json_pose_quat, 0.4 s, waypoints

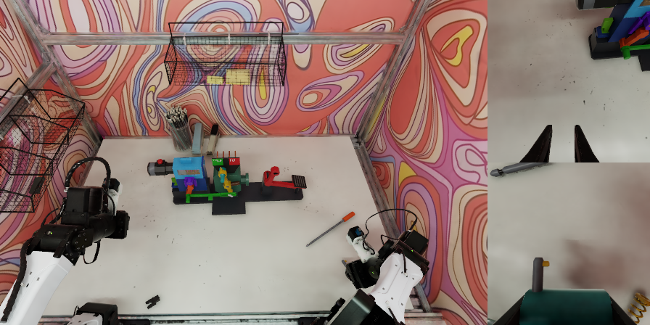R 147 -392 55, 30 10 -95, 33 -95 0, 67. L 253 285 181, 61 -4 -79, -8 -100 -1, 22. Camera -129 -56 880, 64 0 -77, -1 -100 0
{"right": {"position": [0.147, -0.392, 0.055], "rotation": [0.025, -0.973, -0.164, -0.160], "gripper": 0.067}, "left": {"position": [0.253, 0.285, 0.181], "rotation": [0.009, 0.946, -0.038, 0.323], "gripper": 0.022}}

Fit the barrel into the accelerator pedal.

{"right": {"position": [0.152, -0.393, 0.067], "rotation": [0.025, -0.974, -0.160, -0.159], "gripper": 0.054}, "left": {"rotation": [0.008, 0.946, -0.039, 0.323]}}
